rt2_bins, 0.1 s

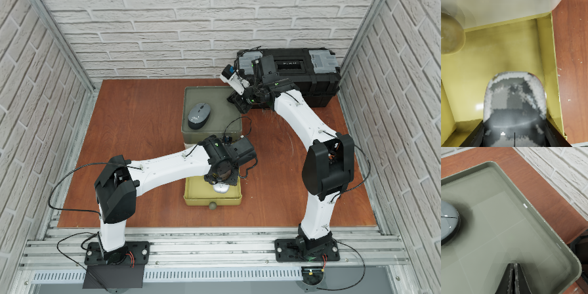R 458 -73 222, 44 62 -66, 83 -55 4, 0. L 220 -39 107, 25 -4 -97, -18 -98 -1, 55. Camera -141 -39 908, 51 1 -86, -1 -100 -2

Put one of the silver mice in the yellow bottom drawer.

0 128 128 128 128 128 128 255 128 128 119 128 128 128 113
